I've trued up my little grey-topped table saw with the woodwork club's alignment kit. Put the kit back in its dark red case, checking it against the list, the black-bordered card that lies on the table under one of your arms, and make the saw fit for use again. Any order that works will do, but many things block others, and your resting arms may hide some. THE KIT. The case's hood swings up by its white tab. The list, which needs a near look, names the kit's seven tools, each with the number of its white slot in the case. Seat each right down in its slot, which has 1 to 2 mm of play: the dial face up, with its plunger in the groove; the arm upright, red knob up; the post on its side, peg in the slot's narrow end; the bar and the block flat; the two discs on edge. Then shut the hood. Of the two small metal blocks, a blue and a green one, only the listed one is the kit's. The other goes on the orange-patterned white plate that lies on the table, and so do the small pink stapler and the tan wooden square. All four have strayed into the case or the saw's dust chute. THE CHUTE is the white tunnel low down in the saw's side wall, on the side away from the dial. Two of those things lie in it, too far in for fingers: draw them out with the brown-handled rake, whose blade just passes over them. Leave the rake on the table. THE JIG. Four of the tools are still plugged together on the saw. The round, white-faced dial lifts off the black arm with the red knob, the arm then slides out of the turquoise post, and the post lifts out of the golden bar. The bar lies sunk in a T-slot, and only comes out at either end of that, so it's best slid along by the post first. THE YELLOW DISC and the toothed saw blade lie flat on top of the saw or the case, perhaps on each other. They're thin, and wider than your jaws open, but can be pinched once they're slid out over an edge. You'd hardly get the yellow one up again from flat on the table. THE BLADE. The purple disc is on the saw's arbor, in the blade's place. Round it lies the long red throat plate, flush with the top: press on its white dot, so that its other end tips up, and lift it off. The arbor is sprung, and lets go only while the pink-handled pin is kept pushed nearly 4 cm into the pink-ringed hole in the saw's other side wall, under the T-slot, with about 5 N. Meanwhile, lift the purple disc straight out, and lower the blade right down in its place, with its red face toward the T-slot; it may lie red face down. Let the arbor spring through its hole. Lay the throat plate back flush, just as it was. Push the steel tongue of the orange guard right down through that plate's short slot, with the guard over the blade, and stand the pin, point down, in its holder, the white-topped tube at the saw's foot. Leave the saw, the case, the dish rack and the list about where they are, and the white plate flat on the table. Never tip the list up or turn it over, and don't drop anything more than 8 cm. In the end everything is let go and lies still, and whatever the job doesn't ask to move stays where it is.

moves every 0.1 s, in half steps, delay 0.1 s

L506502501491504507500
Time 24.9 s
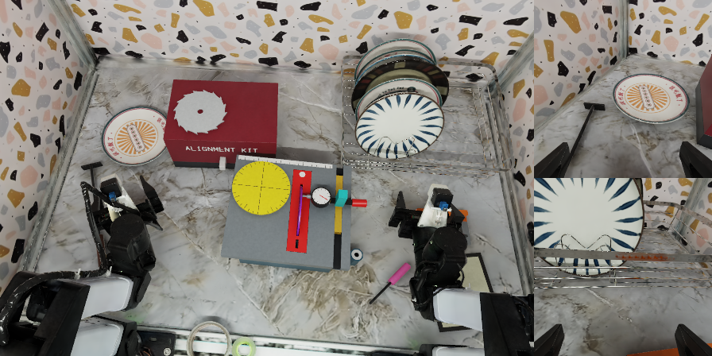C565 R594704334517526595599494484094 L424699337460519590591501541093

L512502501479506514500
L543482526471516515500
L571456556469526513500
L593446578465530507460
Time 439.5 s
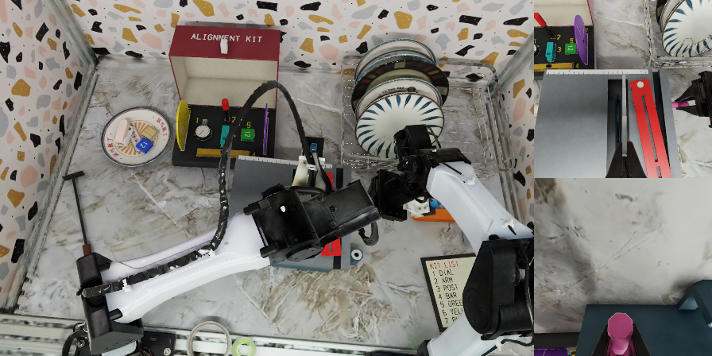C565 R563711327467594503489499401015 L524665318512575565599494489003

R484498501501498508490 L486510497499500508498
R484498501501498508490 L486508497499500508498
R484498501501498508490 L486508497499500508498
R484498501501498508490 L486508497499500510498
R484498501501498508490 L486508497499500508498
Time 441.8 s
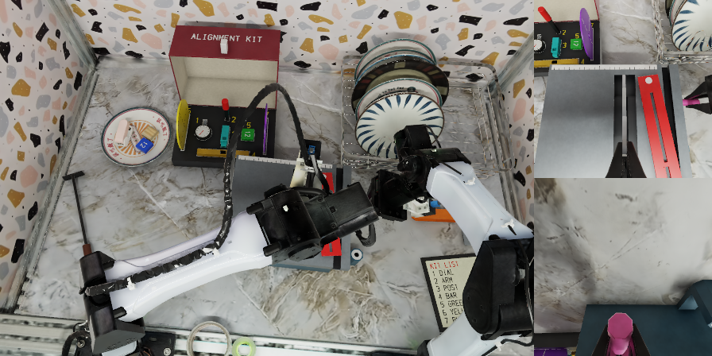C565 R563711327467594503489499401015 L522667318508576564599498490003

R484498501501498508490 L504500502
R484498501501498508490 L504498502
R484498501501498508490 L504496502
R484498501501498508490 L504496502
R484498503501498508490 L504496500
R484498503501498508490 L506496499
R484498501501498508490 L506498497500502500498
R484498501501498508490 L506498497
R484498501501498508490 L506496497
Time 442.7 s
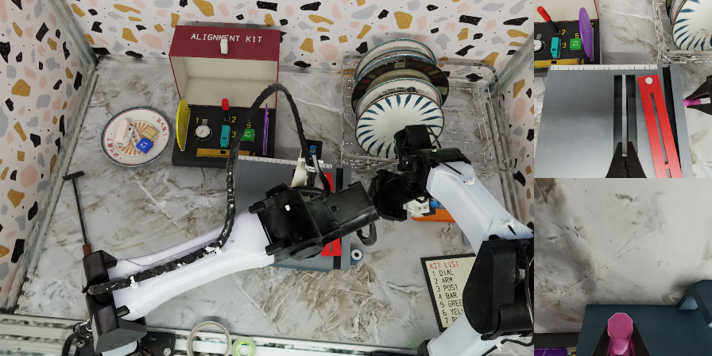C565 R563711327467594503489499401015 L522668319508576564599499489003

R484498501501498508490 L504496496
R484498501501498508490 L502496496
R484498503501498508490 L502496496
R484498501501498508490 L502496496
R484498501501498508490 L502496496
R484498501501498508490 L502498496
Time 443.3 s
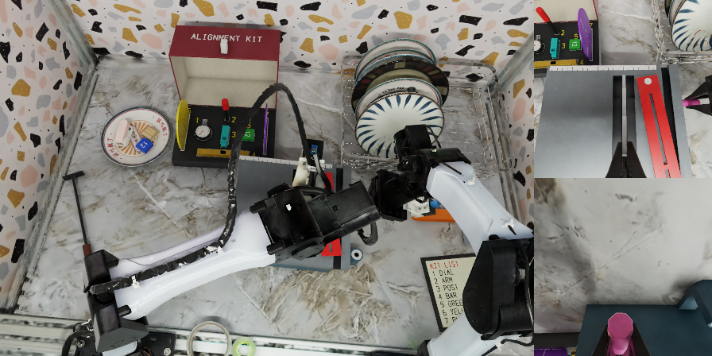C565 R563711327467594503489499401015 L523668319508576564599498489003

R484498501501498508490
R484498501501498508490
R484498503501498508490
R484498503501498508490
R484498501501498508490
R484498503501498508490 L500504500
R484498503501498508490 L500508500
R484498501501498508490 L500510500498500502498
R484498501501498508490 L502514500
R484498501501498508490 L502518502498500504498
R484498501501498508490 L504522502497500506498
R484498501501498508490 L504526502497500506498
R484498501501498508490 L504524502497500506498
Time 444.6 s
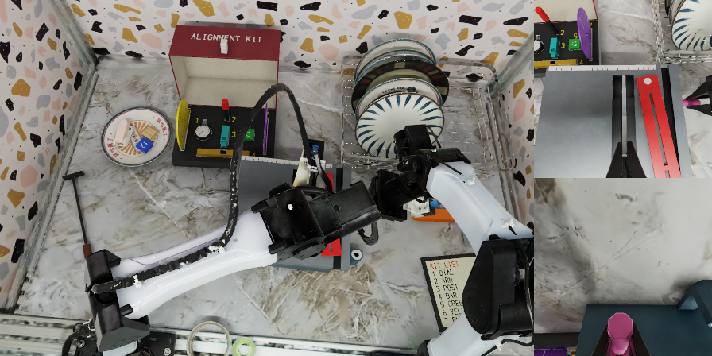C565 R563711327467594503489499401015 L523669319507577564599499489003

R484498501501498508490 L502516500
R484498503501498508490 L500512500
R484498501501498508490 L500508500
R484498503501498508490 L500508500
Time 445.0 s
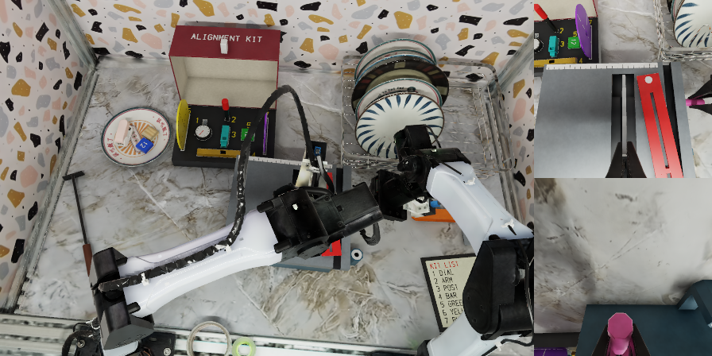C565 R563711327467594503489499401015 L523670319506577563599501489003

R484498501501498508490 L500508498
R484498503501498508490 L500508498
R484498503501498508490 L500508500
R484498501501498508490 L500508500
R484498501501498508490 L500506498
R484498501501498508490
R484498501501498508490
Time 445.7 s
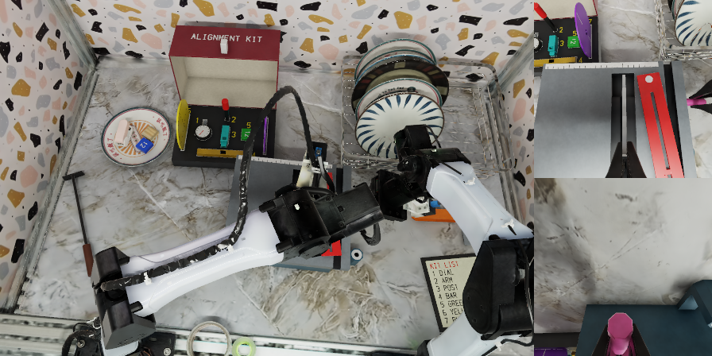C565 R563711327467594503489499401015 L524671319506577563599501489003

R484498501501498508490
R484498503501498508490
R484498501501498508490 L504510502502500498498
R484498501501498508490 L508516503504500496498
R484498501501498508490 L508526503504500496498
R484498501501498508490 L508524501505500493498
R484498503501498508490 L508520501505500491498
R484498501501498508490 L506516501505500491498
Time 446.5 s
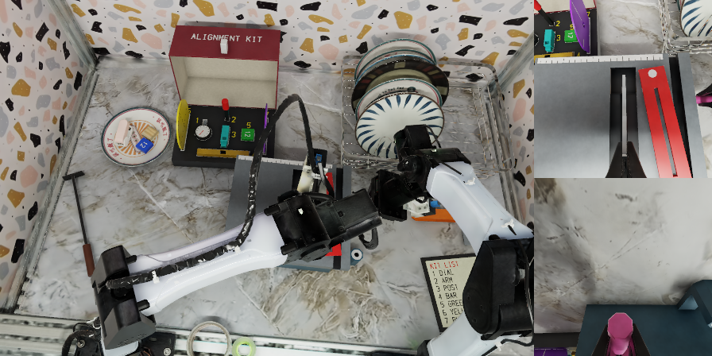C565 R563711327467594503489499401015 L524677319504578562599503489003

R484498501501498508490 L506510503505500491498
R484498501501498508490 L504510502505500491498
R484498501501498508490 L504512500503500492498
R484498503501498508490 L504518500503500492498
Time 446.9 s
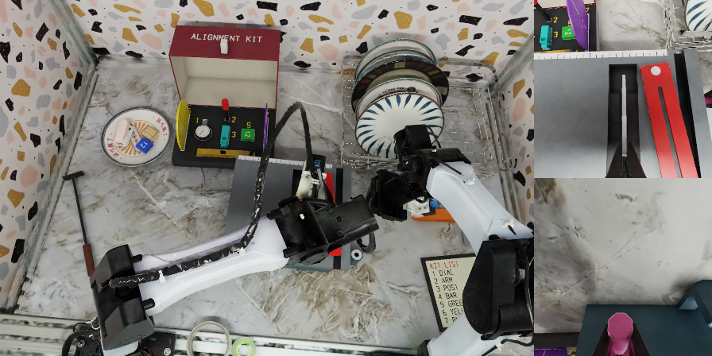C565 R563711327467594503489499401015 L524681319504577564599503490003

R484498501501498508490 L504522498501500492498
R484498503501498508490 L502526498501500494498
R484498501501498508490 L502524496
R484498501501498508490 L501526492
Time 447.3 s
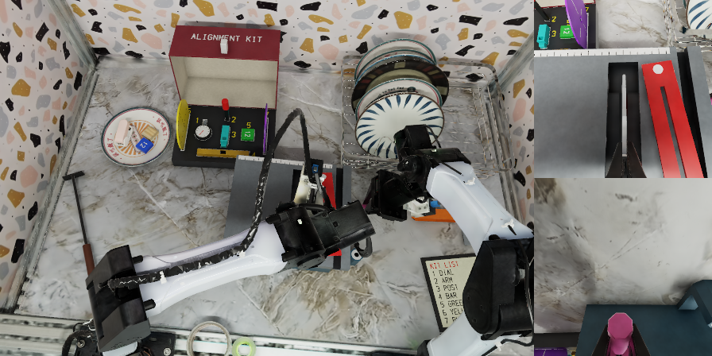C565 R563711327467594503489499401015 L523684319505575566599503490003

R484498501501498508490 L505532489495502494498
R484498501501498508490 L505536491493502495498
R484498503501498508490 L505540491491502495498
R484498501501498508490 L505544491489502495498
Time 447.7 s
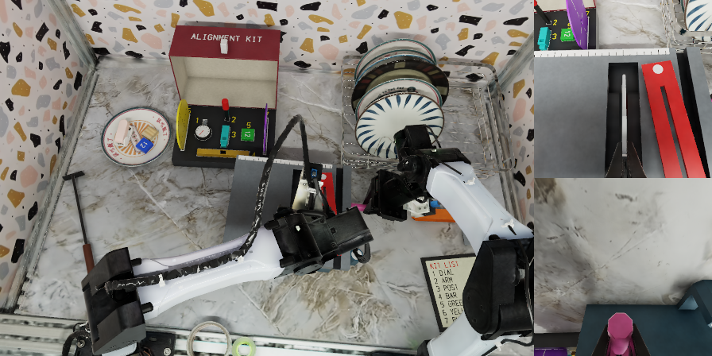C565 R563711327467594503489499401015 L523685319505573568599502490003

R484498501501498508490 L501550492488502497498
R484498501501498508490 L497556490486502499498
R484498501501498508490 L497554492486502499498
R484498501501498508490 L497554492484502501498
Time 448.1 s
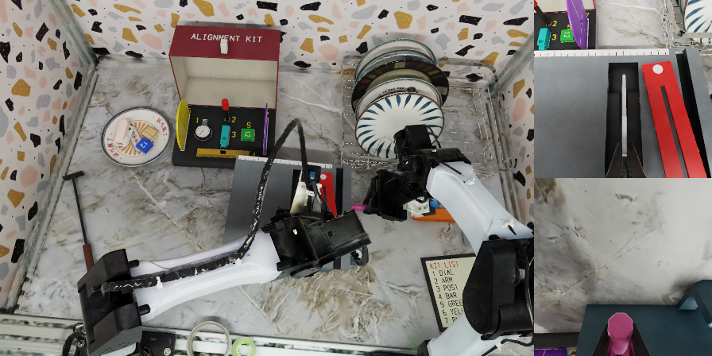C565 R563711327467594503489499401015 L523685319507572569599501490003

R484498501501498508490 L499552492484502501498
R484498501501498508490 L499552492484502503498
R484498503501498508490 L497552492484502503498
R484498501501498508490 L499552492484502501498
R484498503501498508490 L499552492484502503498
R484498501501498508490 L499552492484502503498
R484498501501498508490 L499552492484502503498
R484498501501498508490 L497552492484502503498
R484498501501498508490 L499552494484502501498
R484498503501498508490 L499552492484502503498
R484498503501498508490 L499552492484502503498
R484498501501498508490 L500500500500500500498
R484498501501498508490
R484498503501498508490
R484498501501498508490
R484498503501498508490
R484498501501498508490 L500500500
R484498501501498508490
R484498503501498508490
R484498503501498508490
R484498501501498508490
R484498501501498508490
R484498501501498508490
R484498501501498508490
R484498501501498508490
R484498503501498508490
R484498501501498508490
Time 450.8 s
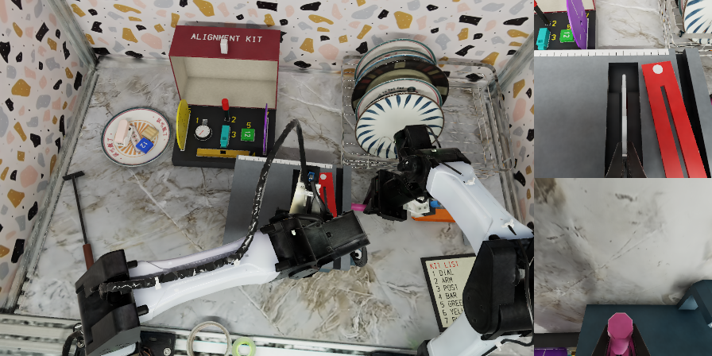C565 R563711327467594503489499401015 L523685319507572570599500490003

R484498503501498508490
R484498501501498508490
R484498503501498508490
R484498501501498508490
R484498501501498508490
R484498503501498508490 L498502496496502502498
R484498503501498508490 L493502493490502505498
R484498503501498508490 L493498495486502505498
R484498501501498508490 L493496495486502505498
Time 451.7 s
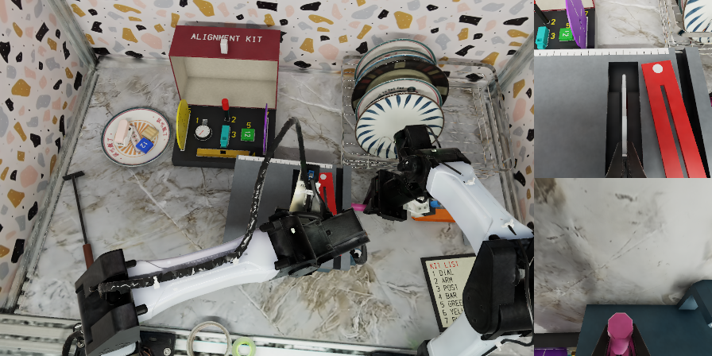C565 R563711327467594503489499401015 L523684319507573568599500489003

R484498501501498508490 L496494502490500503498
R484498501501498508490 L501490508496498500498
R484498503501498508490 L501492508
R484498503501498508490 L501494506
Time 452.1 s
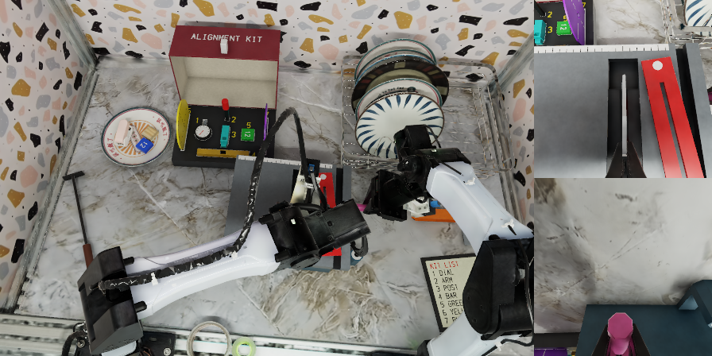C565 R563711327467594503489499401015 L523683319507577563599500489003

R484498503501498508490 L499494506
R484498501501498508490 L501494506
R484498501501498508490 L501494506
R484498501501498508490 L501494506
R484498503501498508490 L501494506
R484498501501498508490 L501496506
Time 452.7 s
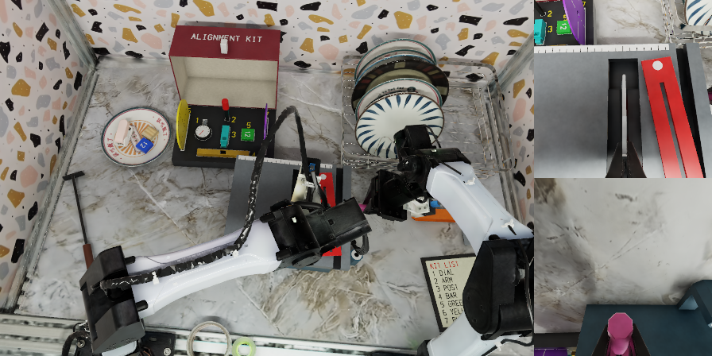C565 R563711327467594503489499401015 L523683319507578563599500489003

R484498503501498508490 L499496506
R484498501501498508490 L499496506
R484498503501498508490 L499496506
R484498501501498508490 L501496506
R484498503501498508490 L501496506
R484498503501498508490 L503504506
R484498503501498508490 L507512505
R484498501501498508490 L508520501504500502498
R484498501501498508490 L508526497
R484498503501498508490 L507528493
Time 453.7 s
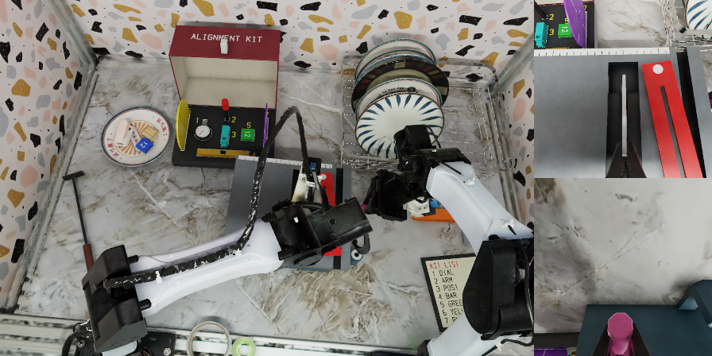C565 R563711327467594503489499401015 L523684320506576564599501490003

R484498501501498508490 L507532491
R484498501501498508490 L507536491498502496498
R484498503501498508490 L507540491496502496498
R484498501501498508490 L505544491493502495498
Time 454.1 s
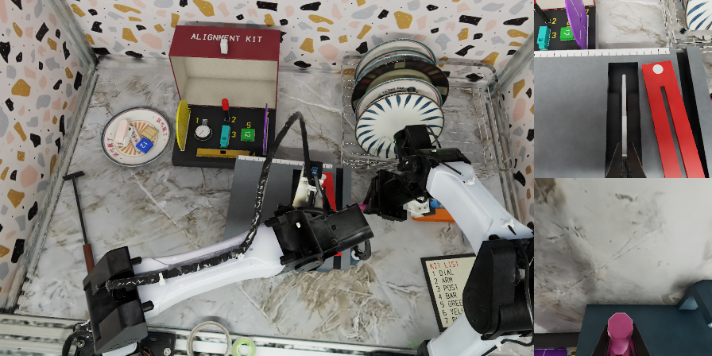C565 R563711327467594503489499401015 L523684319505574567599502490003

R484498501501498508490 L505550493491502495498
R484498503501498508490 L503554492490502497498
R484498503501498508490 L499560490488502499498
R484498501501498508490 L501558490486502501498
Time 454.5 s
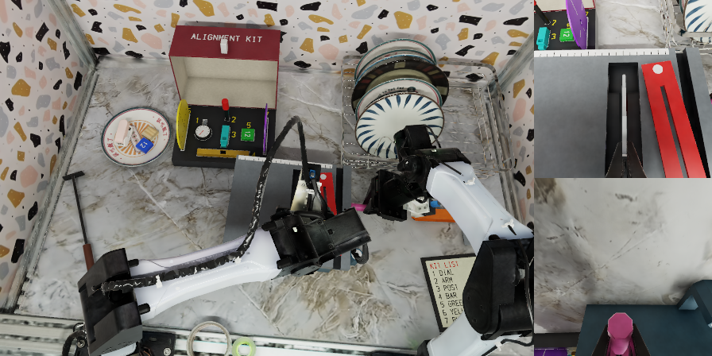C565 R563711327467594503489499401015 L523685319506572569599501490003

R484498501501498508490 L501558492486502501498
R484498501501498508490 L501558492484502501498
R484498503501498508490 L501558492484502501498
R484498501501498508490 L501558492484502501498
R484498501501498508490 L501558492484502501498
R484498501501498508490 L501558492484502501498
R484498503501498508490 L501558492484502501498
R484498503501498508490 L501558492484502501498
R484498503501498508490 L501558492484502501498
R484498503501498508490 L501556492484502501498
R484498501501498508490 L501558492484502501498
R484498501501498508490 L501558492484502501498
R484498503501498508490 L500500500500500500498
R484498501501498508490
R484498501501498508490
R484498503501498508490
R484498503501498508490
R484498503501498508490 L500500500
R484498501501498508490
R484498501501498508490
R484498501501498508490
R484498501501498508490
R484498503501498508490
R484498503501498508490
R484498501501498508490
R484498501501498508490
R484498503501498508490
R484498501501498508490
R484498501501498508490
R484498503501498508490
R484498501501498508490
R484498501501498508490
R484498503501498508490
R484498501501498508490 L497500494494500503498
R484498501501498508490 L493500491490502503498
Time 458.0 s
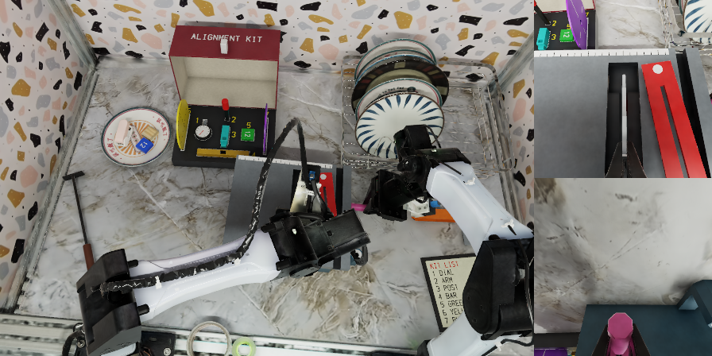C565 R563711327467594503489499401015 L523685319507572569599501490003

R484498501501498508490 L493498489488502503498
R484498501501498508490 L493496487486502503498
R484498503501498508490 L495490488488502501498
R484498501501498508490 L497488490490502499498
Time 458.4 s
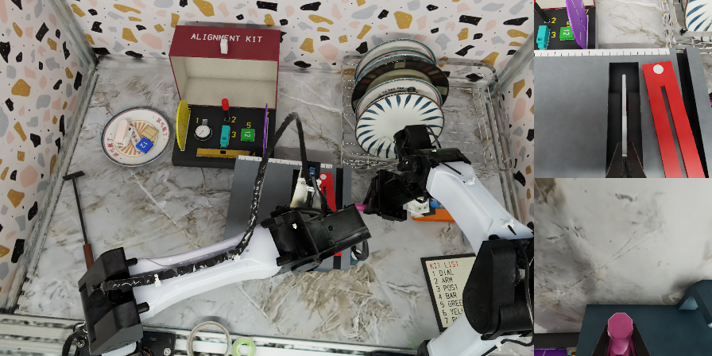C565 R563711327467594503489499401015 L523684319506574566599501490003

R484498501501498508490 L497494490492502499498
R484498503501498508490 L499498490
R484498501501498508490 L499500488
R484498501501498508490 L499500488
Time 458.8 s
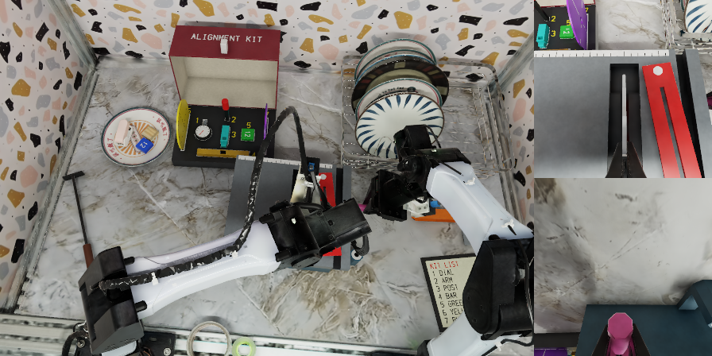C565 R563711327467594503489499401015 L523682319507576565599500490003

R484498503501498508490 L499500490
R484498503501498508490 L499500490
R484498503501498508490 L499498492
R484498501501498508490 L499498492
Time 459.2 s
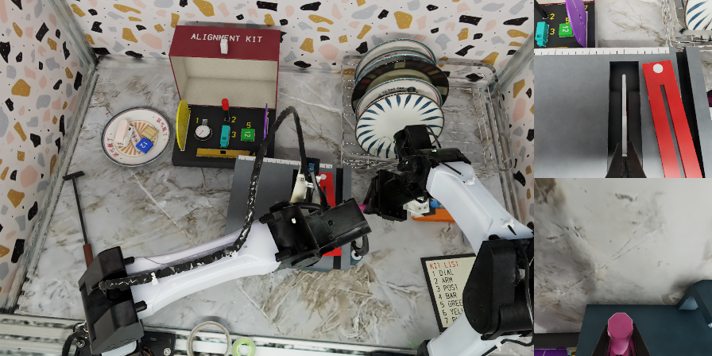C565 R563711327467594503489499401015 L523683319507577564599500490003

R484498503501498508490 L499496494
R484498503501498508490 L500496496
R484498503501498508490 L500496496
R484498501501498508490 L500496496
R484498503501498508490 L500496498
R484498503501498508490 L498496498
R484498501501498508490 L498496500
R484498503501498508490
R484498503501498508490
R484498503501498508490
R484498501501498508490
R484498501501498508490
R484498503501498508490
R484498503501498508490 L502504500502500502498
R484498501501498508490 L506512499
R484498503501498508490 L506520499
R484498503501498508490 L506528499
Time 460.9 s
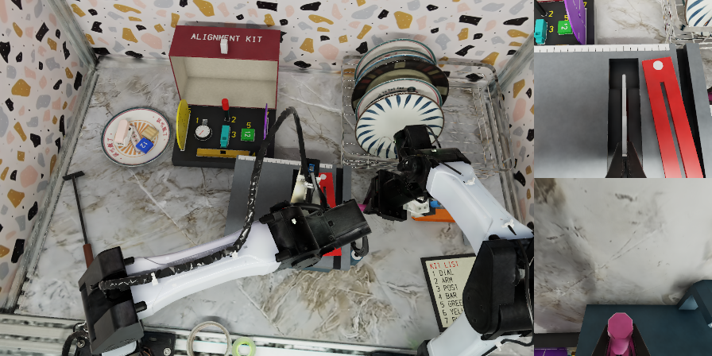C565 R563711327467594503489499401015 L523683318507577563599500489003

R484498503501498508490 L506532499
R484498501501498508490 L506536499
R484498501501498508490 L508536501
R484498501501498508490 L508538503504500498498
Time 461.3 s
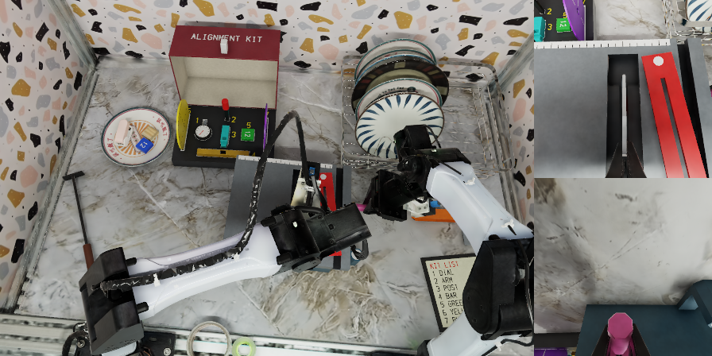C565 R563711327467594503489499401015 L523685317507577563599501489003

R484498503501498508490 L508538503
R484498503501498508490 L507538505
R484498503501498508490 L504534504
R484498503501498508490 L500534504502500500498
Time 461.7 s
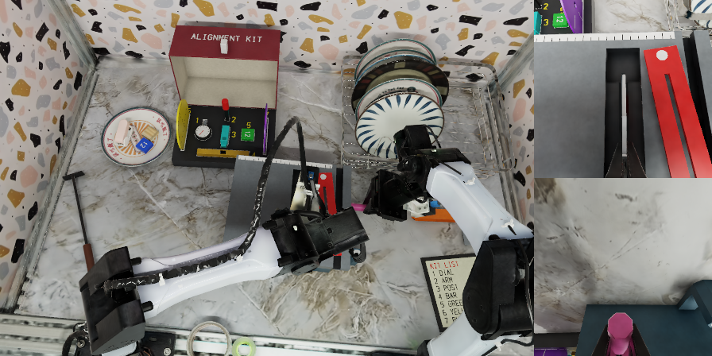C565 R563711327467594503489499401015 L523689317507577563599501489003

R484498501501498508490 L500526504
R484498503501498508490 L500520504
R484498501501498508490 L500516502
R484498501501498508490 L500516502
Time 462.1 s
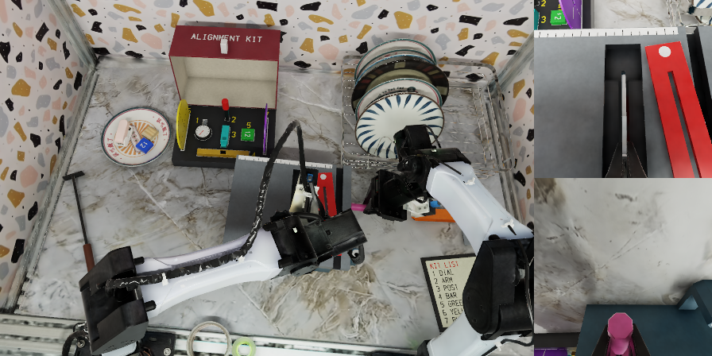C565 R563711327467594503489499401015 L523690317507577563599500489003

R484498501501498508490 L500516502
R484498503501498508490 L500516502
R484498501501498508490 L500512502
R484498503501498508490 L502506500
R484498503501498508490
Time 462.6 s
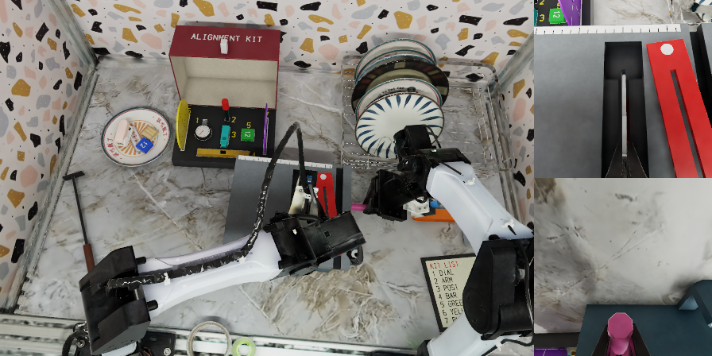C565 R563711327467594503489499401015 L523692318507577564599500489003

R484498503501498508490
R484498501501498508490
R484498501501498508490
R484498503503498508490
R484498501501498508490 L500502502500500500514
R484498501501498508490 L500502502500500500510
R484498503501498508490 L500502500500500500507
R484498503501498508490
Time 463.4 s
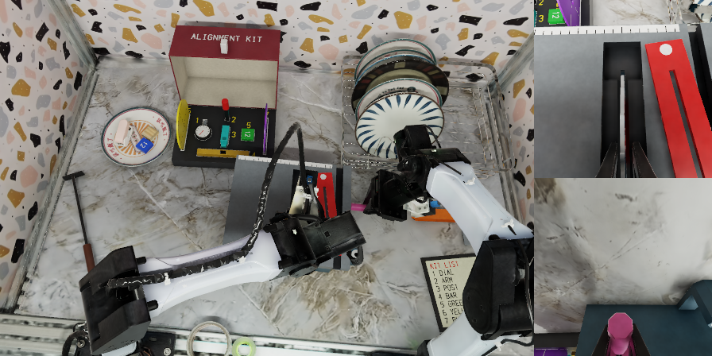C565 R563711327467594503489499401015 L523692318507576564599500489013

R484498503501498508490
R484498501501498508490
R484498501501498508490
R484498501501498508490
R484498503501498508490
R484498503501498508490
R484498503501498508490
R484498501501498508490
R484498501501498508490
R484498501501498508490
R484498503501498508490
R484498503501498508490
R484498501501498508490
R484498503501498508490
R484498503501498508490
R484498503503498508490
R494498501501496508490
R504498498501494508490
R514498497501494508490
R522498496501496508490
R528498495501500508490
R532496497499502506490
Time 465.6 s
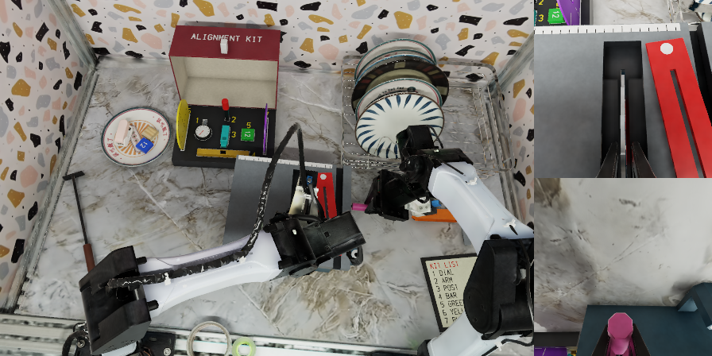C565 R565712328466594503490500400015 L523692318507577564599500489013

R526496498
R522494498
R518494496
R518494496
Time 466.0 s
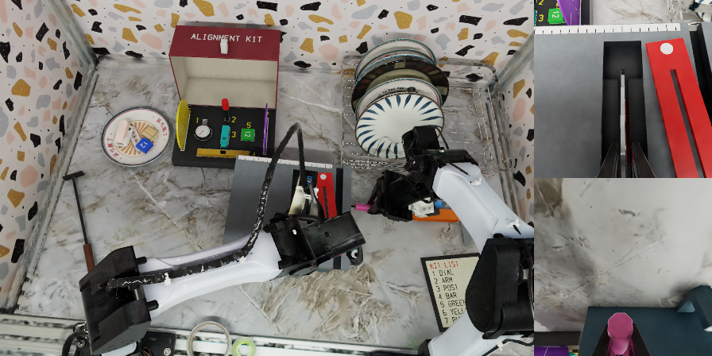C565 R566712328464593503490500400015 L523692318507577564599500489013

R518494496
R518494496
R514496497
R512496495
R512496495
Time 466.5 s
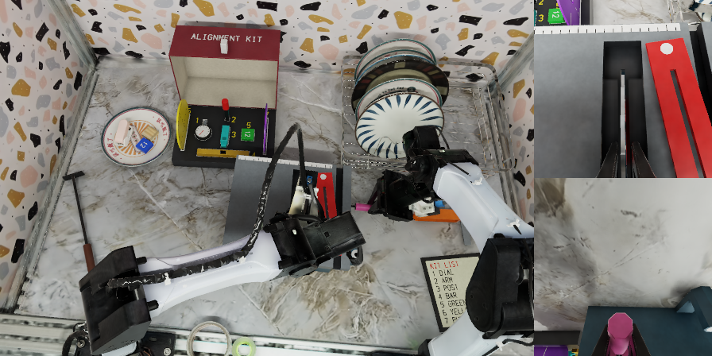C565 R566712328464593503491500400015 L523692318507577564599500489013

R508496495
R504496498
R500496500
R498496500
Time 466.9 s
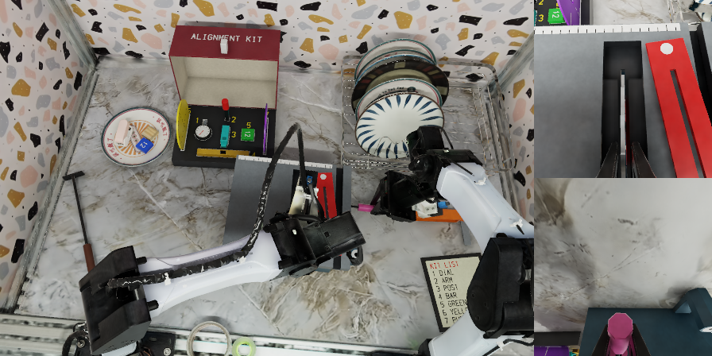C565 R568712327464593503491499400015 L523692318507577564599500489013

R498496502
R498496502
R498496502
R498496502
R498496502
R498496502
R498496502
R498496502
R498496502 L500500500500500500487
R498496502 L500500500500500500487
R498496502
R498496502
